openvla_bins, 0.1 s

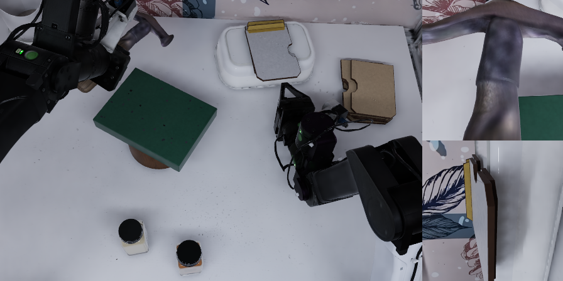R 162 -101 904, -16 -78 61, -1 61 79, 40. L -173 -155 731, 17 -28 94, 84 54 1, 31. Camera 833, 4 -45 -89

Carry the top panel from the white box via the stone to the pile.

126 122 135 133 127 129 117 128 128 128 128 128 128 2
